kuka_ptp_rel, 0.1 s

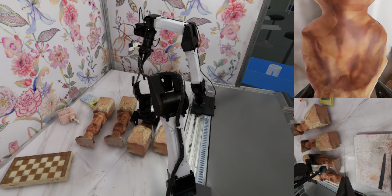R joints -12 109 115 -92 -29 -3, 368 -300 236, 15 46 -88, -11 -87 -47, 2. L joints -51 117 83 -58 0 37, 234 19 30, -2 3 -100, -100 -4 2, 94. Camera 11 595 675, 28 -75 -59, -94 -34 -1

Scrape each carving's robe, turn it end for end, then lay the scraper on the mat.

R: GRIP(0.0)
L: PTP_REL {A1 0.07, A2 -0.76, A3 2.45, A4 -3.11, A5 0.03, A6 -0.03}
L: GRIP(95.1)
